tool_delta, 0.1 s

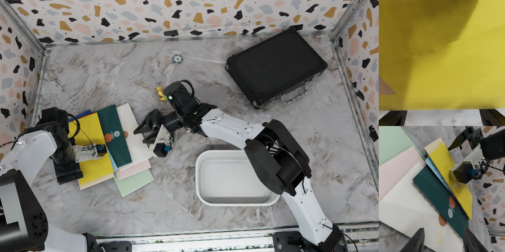R -147 766 279, -87 42 -26, -49 -80 35, 43. L -376 815 194, -22 97 -9, 36 0 -93, 80. Camera 828, 0 93 38, 100 0 0

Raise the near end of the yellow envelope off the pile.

R500500500500500500499 L544509497499507501499
